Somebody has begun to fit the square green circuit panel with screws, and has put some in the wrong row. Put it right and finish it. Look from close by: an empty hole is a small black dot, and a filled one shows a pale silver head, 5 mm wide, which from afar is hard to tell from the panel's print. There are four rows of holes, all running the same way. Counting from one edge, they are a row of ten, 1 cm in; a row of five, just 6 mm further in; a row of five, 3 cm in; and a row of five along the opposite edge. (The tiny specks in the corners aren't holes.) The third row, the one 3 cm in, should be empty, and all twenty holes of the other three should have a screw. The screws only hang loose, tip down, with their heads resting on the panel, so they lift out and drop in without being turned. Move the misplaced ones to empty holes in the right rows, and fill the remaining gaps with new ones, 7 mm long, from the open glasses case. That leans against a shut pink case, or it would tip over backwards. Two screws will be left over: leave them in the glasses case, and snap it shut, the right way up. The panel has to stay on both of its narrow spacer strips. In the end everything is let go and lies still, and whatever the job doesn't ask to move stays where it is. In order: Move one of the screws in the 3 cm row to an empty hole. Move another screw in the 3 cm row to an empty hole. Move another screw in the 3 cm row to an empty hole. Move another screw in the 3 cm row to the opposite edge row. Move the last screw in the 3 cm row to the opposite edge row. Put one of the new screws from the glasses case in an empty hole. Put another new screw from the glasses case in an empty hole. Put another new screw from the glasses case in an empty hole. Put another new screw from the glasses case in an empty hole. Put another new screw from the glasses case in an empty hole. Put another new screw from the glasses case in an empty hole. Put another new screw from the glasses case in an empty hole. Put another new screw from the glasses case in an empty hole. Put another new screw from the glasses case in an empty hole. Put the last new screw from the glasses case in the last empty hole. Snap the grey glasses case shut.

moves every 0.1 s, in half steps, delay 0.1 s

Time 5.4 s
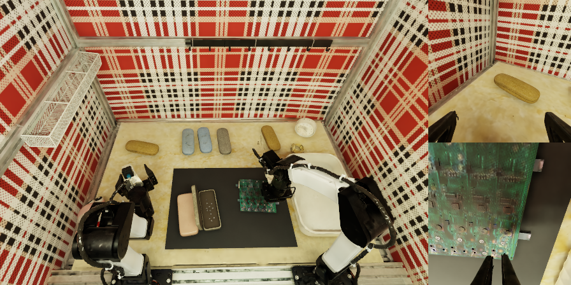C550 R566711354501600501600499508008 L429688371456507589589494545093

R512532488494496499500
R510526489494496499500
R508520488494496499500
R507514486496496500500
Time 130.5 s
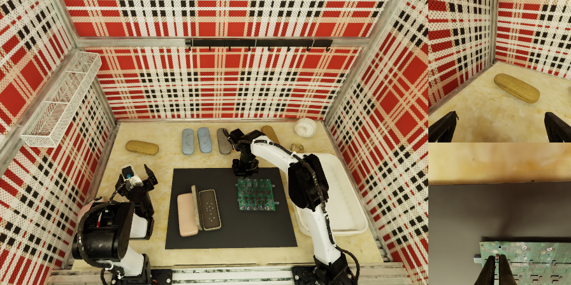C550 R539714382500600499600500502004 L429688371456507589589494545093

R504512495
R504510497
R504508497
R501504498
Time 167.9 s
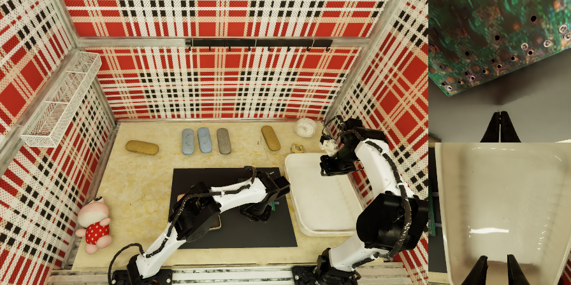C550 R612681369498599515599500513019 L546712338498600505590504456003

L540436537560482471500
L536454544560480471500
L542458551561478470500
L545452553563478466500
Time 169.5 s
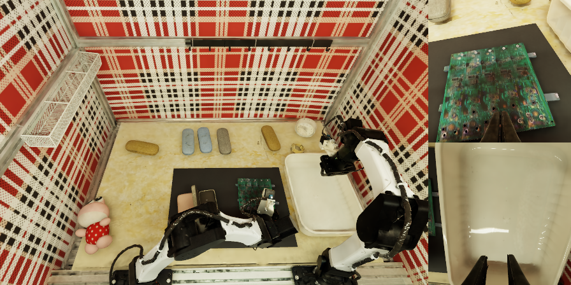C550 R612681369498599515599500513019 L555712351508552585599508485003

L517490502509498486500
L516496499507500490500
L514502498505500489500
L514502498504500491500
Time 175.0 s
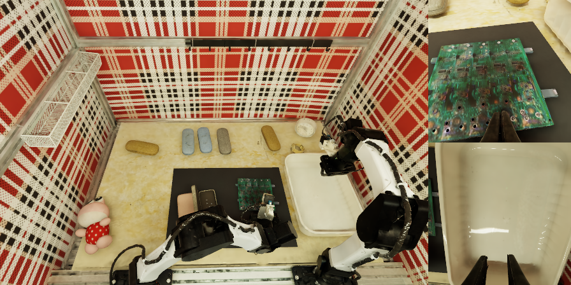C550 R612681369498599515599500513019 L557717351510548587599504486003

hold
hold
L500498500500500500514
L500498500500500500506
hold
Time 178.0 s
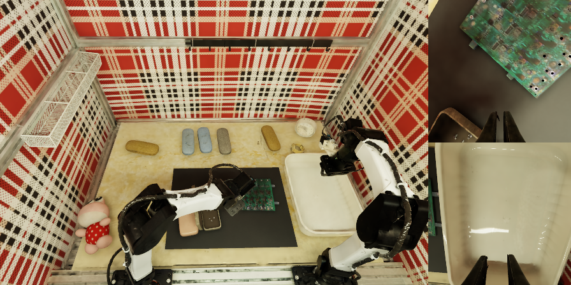C550 R612681369498599515599500513019 L524709353515592537563520425009

L450474480467550522500
L450480480465550523500
L449488477464550525500
L448502475460548527500
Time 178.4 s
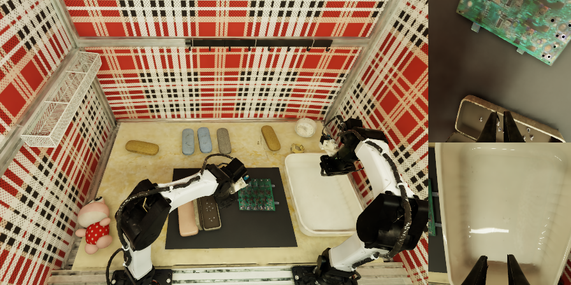C550 R612681369498599515599500513019 L516705354510597522544516412009

L448510470459548529500
L465506472468536520500
L473508474474528512500
L476508477477522507500
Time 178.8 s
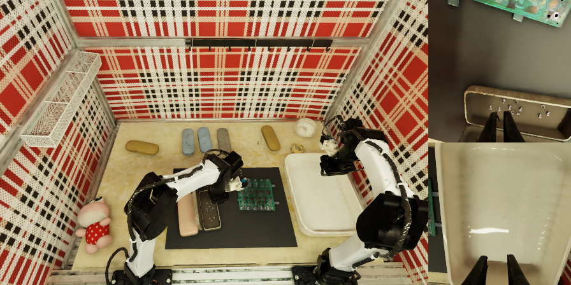C550 R612681369498599515599500513019 L509707354498600507524508403009

L479510483480518506500
L487508489483512503500
L496506489487508500500
L501506489490506497500
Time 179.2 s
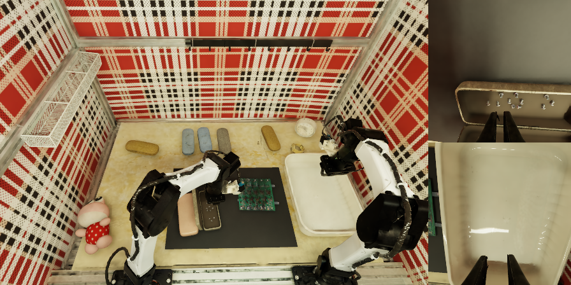C550 R612681369498599515599500513019 L506710353494600502518503402009

L502508492491504496500
L502512492491502496500
L501516494492500494500
L502512492494500495500
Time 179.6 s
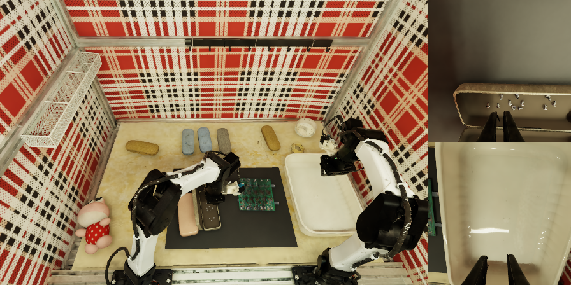C550 R612681369498599515599500513019 L506711354493600502516503401009

L501508489491500496500
L503504490491500496500
L503504490491500496500
L503502488494500495500
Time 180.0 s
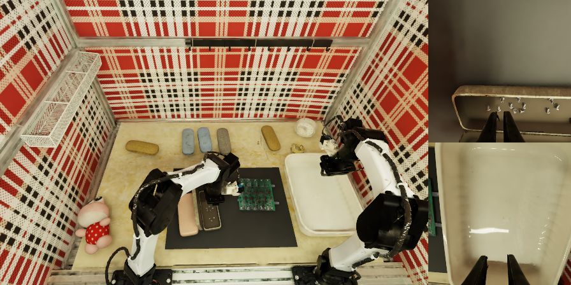C550 R612681369498599515599500513019 L506712354493600502516503401009

L503500490494500495500
L503500490494500495500
L502500492495500497500
L499500493
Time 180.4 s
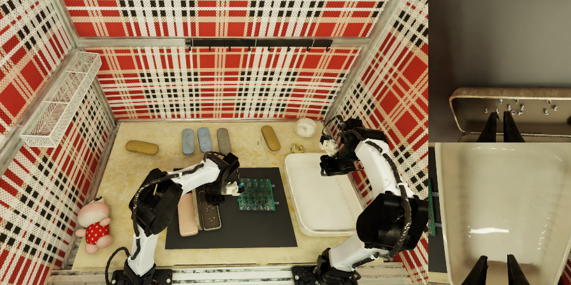C550 R612681369498599515599500513019 L506712353495600500517501401009

L498500495
L498500495
L497498496
L497498496
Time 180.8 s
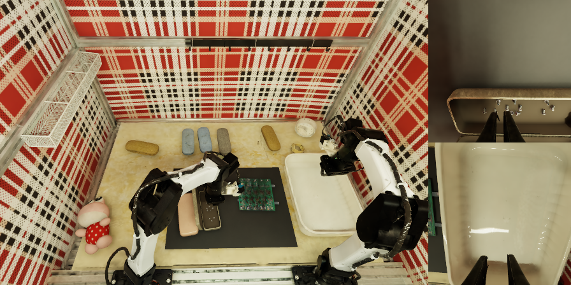C550 R612681369498599515599500513019 L506712353496600499516499401009

hold
hold
hold
hold
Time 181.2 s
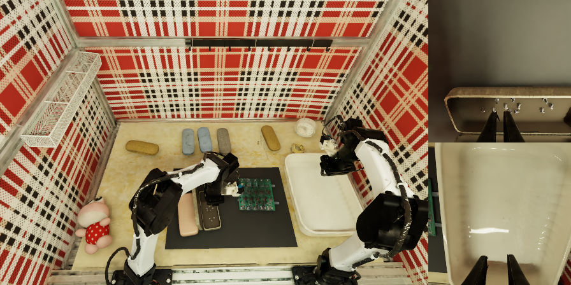C550 R612681369498599515599500513019 L506712352495600498516499401009

L501506503
L500512504
L500518504
L499522506
L500526509
L501524512
L501520512
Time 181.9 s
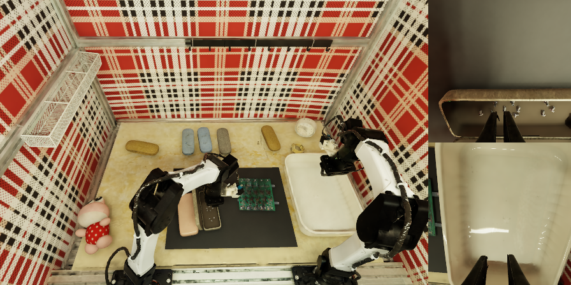C550 R612681369498599515599500513019 L506714352495600497516498401009

L502514510
L500510509
L501510507
L501508507
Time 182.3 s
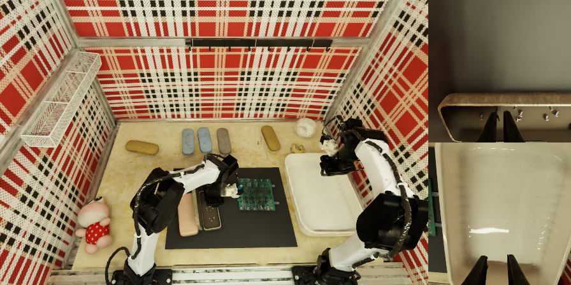C550 R612681369498599515599500513019 L506715352495600498516499401009

L501508507
L499508506
L498506504
L498504504
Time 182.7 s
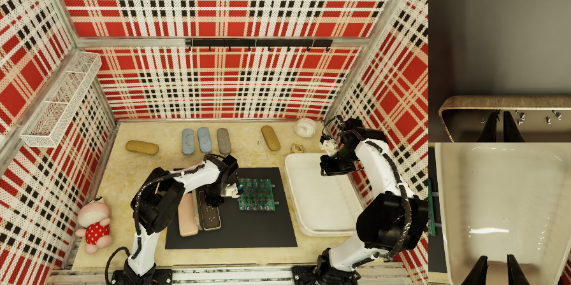C550 R612681369498599515599500513019 L506716353495600498516499401009

hold
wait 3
L499504502
L497510501
L497514501
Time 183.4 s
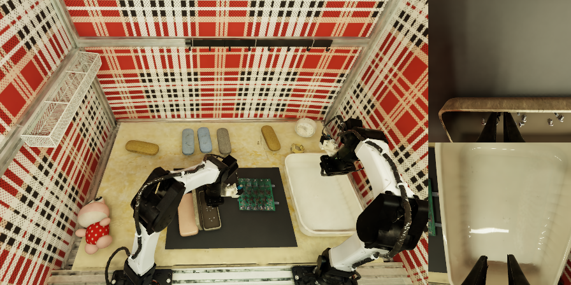C550 R612681369498599515599500513019 L506717353495600498516499401009

L498512499
L500506500
hold
hold
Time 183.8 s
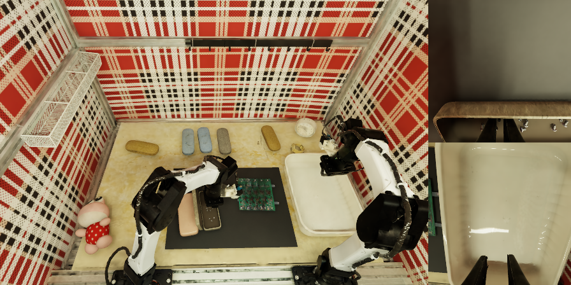C550 R612681369498599515599500513019 L506718353495600498517499401009

hold
hold
L500500500500500500495
L500500500500500500495
hold
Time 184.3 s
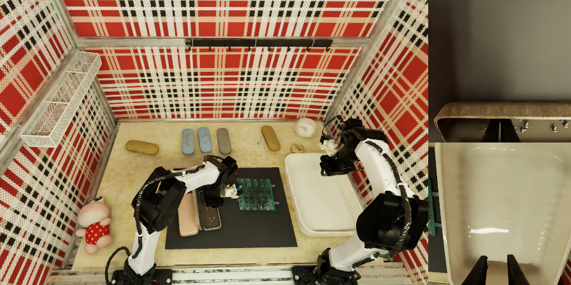C550 R612681369498599515599500513019 L506718353495600498517499401003

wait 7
L505478504505500494500
L508456511511500490500
L510440511515500487500
L513424515519500485500
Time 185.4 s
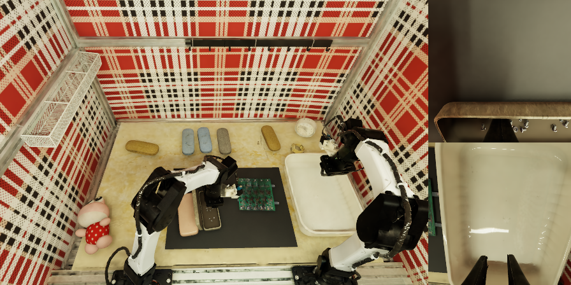C550 R612681369498599515599500513019 L506718353496600499516500401001

L521404508525492476500
L528392498528482469500
L537406489531474464500
L547424485532468458500
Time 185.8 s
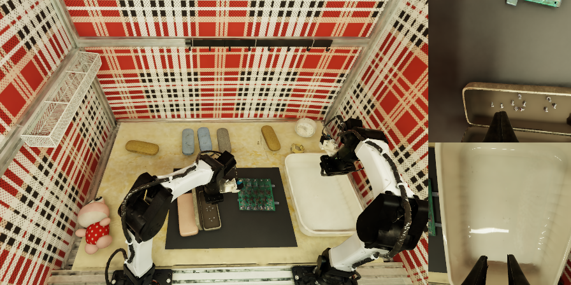C550 R612681369498599515599500513019 L507706354505599510520508402001

L557452483531466455500
L564468487531464455500
L570470494532462451500
L576464499536460449500
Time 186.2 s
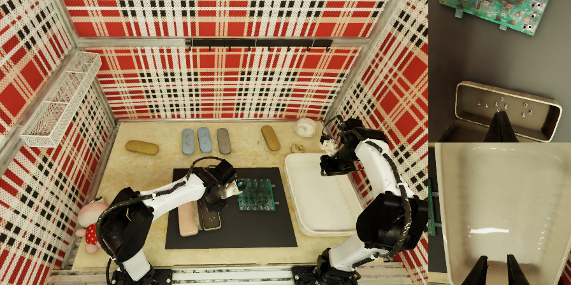C550 R612681369498599515599500513019 L512703347517596522534515407001

L579460503540460446500
L581454506540458444500
L581452506541458442500
L581450508539456441500
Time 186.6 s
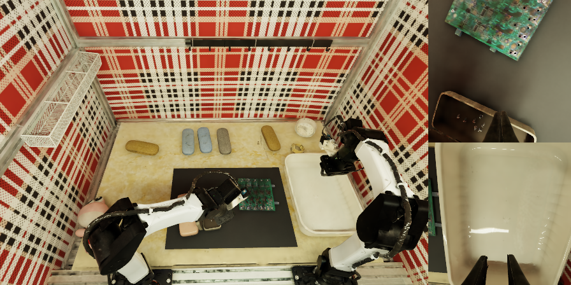C550 R612681369498599515599500513019 L520705342528588538549521416001

L579446507540456440500
L578442509541454438500
L576444508539454437500
L572450508539454439500
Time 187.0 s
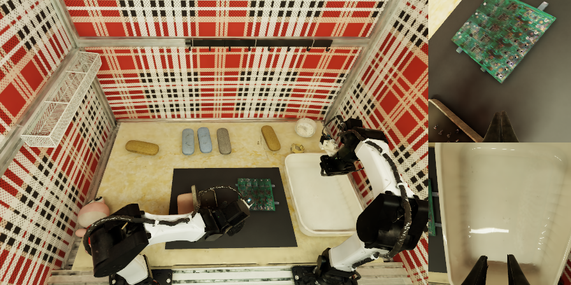C550 R612681369498599515599500513019 L531705338538572559567522429001

L564458506536454440500
L558460504536454440500
L554464504537454438500
L549470504537456438500
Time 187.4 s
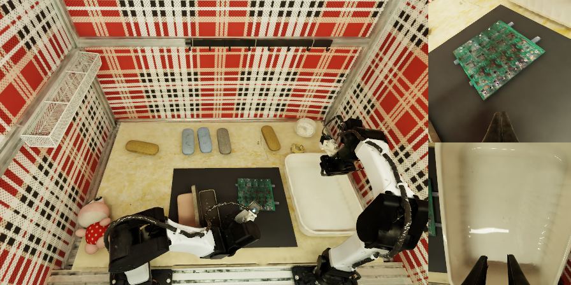C550 R612681369498599515599500513019 L539706335539556573579520442001

L538476505530462443500
L528478507524468451500
L518484509517478460500
L514492509511484468500
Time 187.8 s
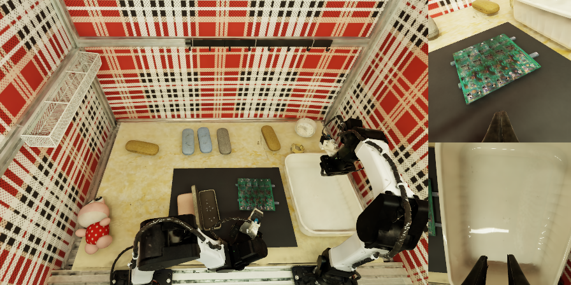C550 R612681369498599515599500513019 L545711335536539585589513457001

L512498508508490475500
L509492504506492478500
L508492502505494480500
L508494502504494482500
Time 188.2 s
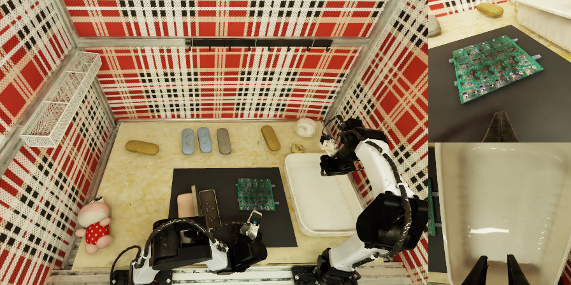C550 R612681369498599515599500513019 L545713335535536586591510459001

L506498501503496484500
L506500501502496486500
L506498501502496486500
L507498499502496486500
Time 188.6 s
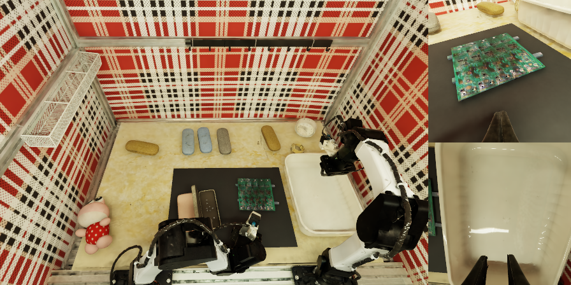C550 R612681369498599515599500513019 L545716335535535587591509459001

L506498501502496487500
L506492501502496487500
L506488501502496486500
L506484501502496486500
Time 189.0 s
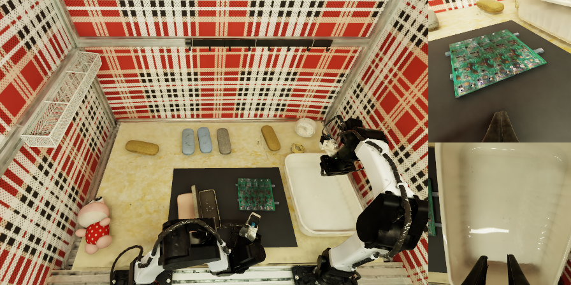C550 R612681369498599515599500513019 L545718335535535587591508459001

L506486501502496487500
L504486500503496488500
L504486500503496488500
L504488500503496490500
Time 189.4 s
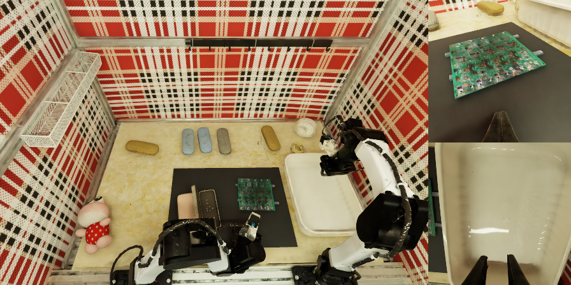C550 R612681369498599515599500513019 L546717336536534587592506460001

L503490499501498494500
L503494499
L503496499
L503496499
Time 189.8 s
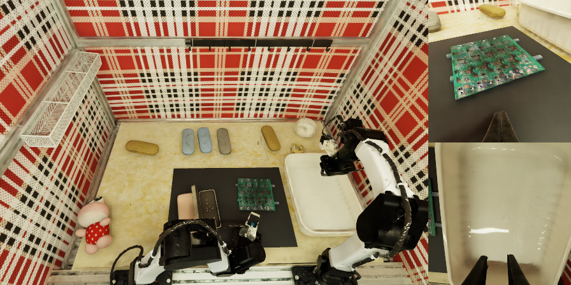C550 R612681369498599515599500513019 L546716336535532588592504461001

L503496499
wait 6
L502498501500500500521
L502498501500500500521
L502498501500500500512
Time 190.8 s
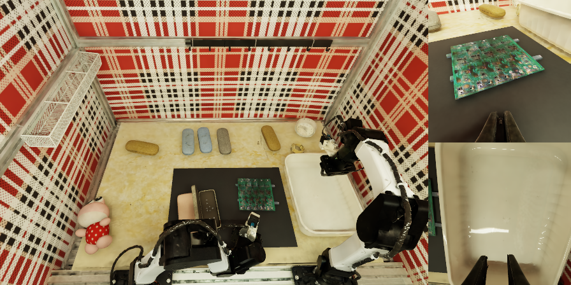C550 R612681369498599515599500513019 L546716335536532588592504461021

hold
hold
hold
hold
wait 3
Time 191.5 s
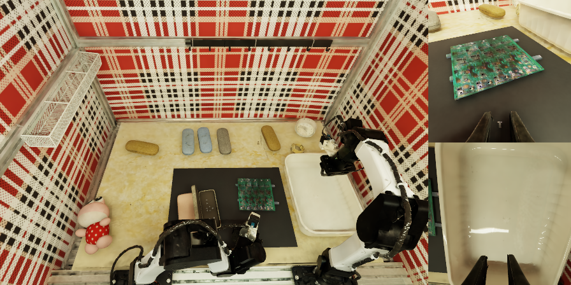C550 R612681369498599515599500513019 L546716335535533588592504461021

L500470500495500502500
L500440500489500504500
L503434499475500506500
L504450497463500511500
L495498493451502523500
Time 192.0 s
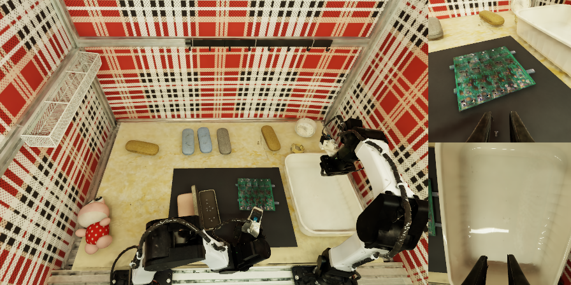C550 R612681369498599515599500513019 L549702335537536586592498461021

L479536492445502536500
L469554490441502538500
L469550485441502536500
L473540482440502531500
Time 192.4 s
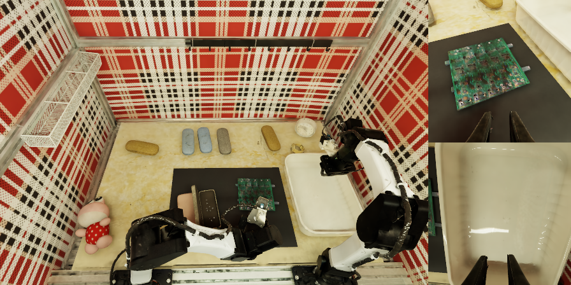C550 R612681369498599515599500513019 L550702336532557576592500462021

L476532482441500529500
L476532480441500529500
L475538479440502533500
L471552477439502535500
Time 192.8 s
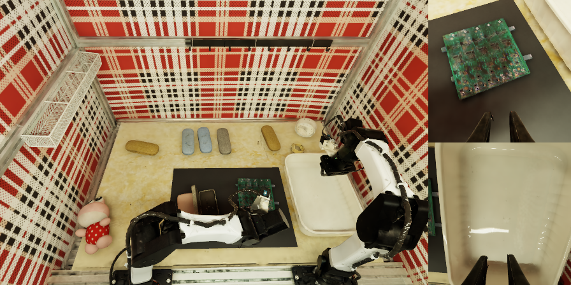C550 R612681369498599515599500513019 L550699337527575560593497462021

L470556474436502536500
L469552472436502536500
L472544471437502534500
L472540471438502532500
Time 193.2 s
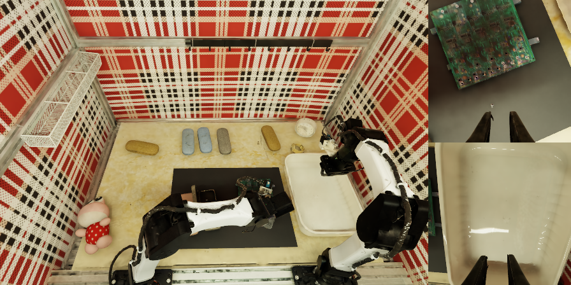C550 R612681369498599515599500513019 L550701337516592536593498463021

L468538469437502534500
L468542469437502534500
L466546468435504533500
L466558468446504529500
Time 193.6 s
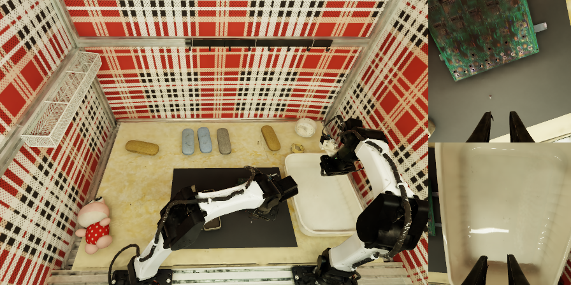C550 R612681369498599515599500513019 L551701338509598515594497465021

L464564469456506527500
L467558471467506522500
L476550477477506516500
L483542485483504512500
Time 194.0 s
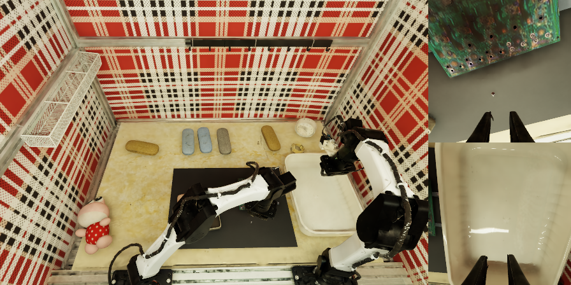C550 R612681369498599515599500513020 L549707337501600499594499465021

L485542490487502509500
L484546492487502509500
L486550493487502509500
L486554493489502508500
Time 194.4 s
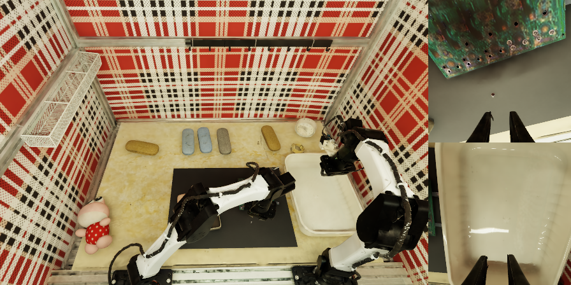C550 R612681369498599515599500513020 L549709337501600497593498464021

L485554490489502510500
L483548489489502510500
L486540491489502508500
L485536490489502508500
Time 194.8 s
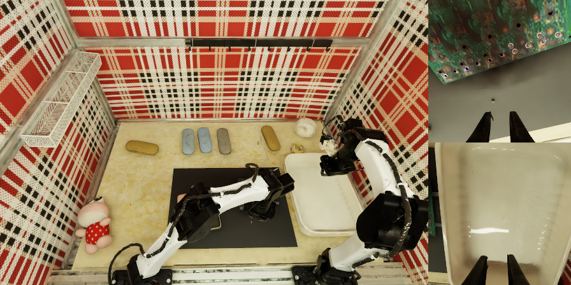C550 R612681369498599515599500513020 L549711337500600497593499464021

L485536490489502508500
L483536489489502510500
L485532490491502509500
L488520492493502505500
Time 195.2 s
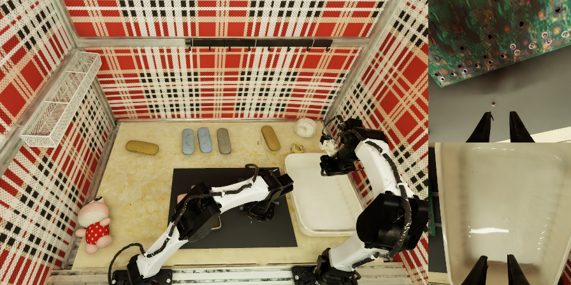C550 R612681369498599515599500513020 L548715337498600494593500464021

L492506494
L497496496
L498496499
L498496499
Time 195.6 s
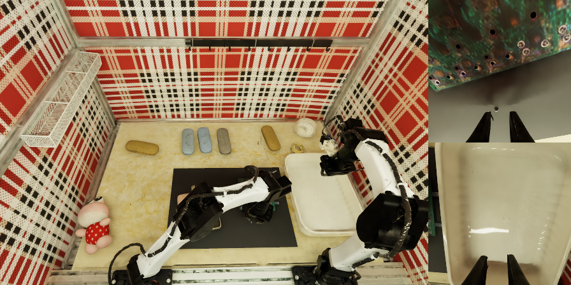C550 R612681369498599515599500513020 L547716336496600492593501463021

L498496499
L498496499
L498496499
L500496500
L500494500
L500494500
L502494501
L502494501
L502494501
L502496501
L502494501
L502496501
L502496501
L502496501
L500500504502498501495
L499506506502498501495
L497510507500500500494
L497512507
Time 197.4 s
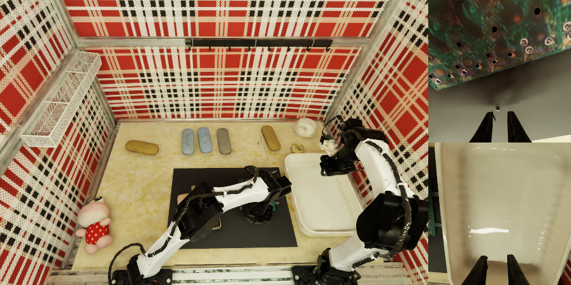C550 R612681369498599515599500513020 L547716336496600492593501463016

L497512507
L502508505
L505506504
L505506504
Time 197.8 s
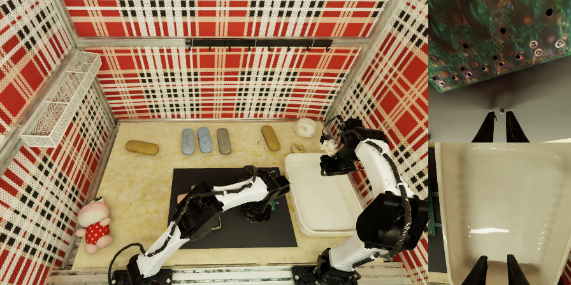C550 R612681369498599515599500513020 L546717336495600491593501464014

L505506504
L501506503
L499506502
L500506500
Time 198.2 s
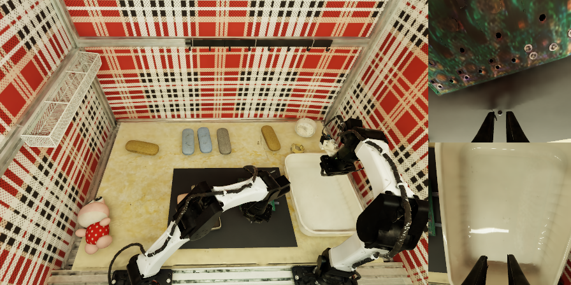C550 R612681369498599515599500513020 L546717337497600492593500463014

L500504500
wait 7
L500508500
L499514502
L499520502
L499518502
L497518501
